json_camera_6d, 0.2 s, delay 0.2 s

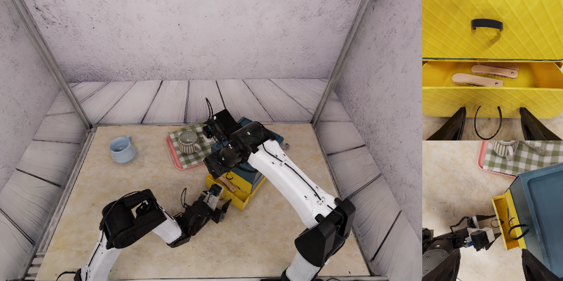R 29 77 761, -22 33 92, 83 -43 35, 71. L 42 220 935, 59 -38 71, 79 46 -41, 61. Camera 890, -1 -66 -75
{"right": {"position": [0.029, 0.077, 0.761], "rotation": [-0.515, -0.839, 0.179, 0.829, -0.433, 0.354], "gripper": 0.071}, "left": {"position": [0.042, 0.220, 0.935], "rotation": [0.172, -0.804, -0.570, 0.785, 0.461, -0.413], "gripper": 0.061}}

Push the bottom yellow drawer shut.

{"right": {"position": [0.025, 0.074, 0.752], "rotation": [-0.522, -0.842, 0.140, 0.813, -0.441, 0.380], "gripper": 0.072}, "left": {"position": [0.066, 0.193, 0.960], "rotation": [0.184, -0.804, -0.566, 0.785, 0.467, -0.408], "gripper": 0.062}}
